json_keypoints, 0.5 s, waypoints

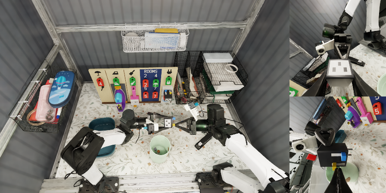R 220 -109 225, 22 93 -30, 58 -37 -73, 0. L 228 -49 242, -6 -100 7, -77 0 -64, 48. Camera -112 57 900, 61 -1 -79, -4 -100 -2
{"right": {"points": [193.8, -220.6, 261.8, 213.9, -105.5, 232.8, 225.4, -112.9, 218.2]}, "left": {"points": [235.1, 70.9, 233.5, 202.3, -48.7, 220.8, 254.6, -48.4, 263.8]}}

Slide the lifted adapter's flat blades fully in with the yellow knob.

{"right": {"points": [196.8, -248.5, 285.7, 216.7, -132.7, 259.5, 228.6, -139.7, 245.1]}, "left": {"points": [234.1, 71.2, 239.2, 216.6, -48.0, 242.0, 234.2, -48.0, 256.8]}}
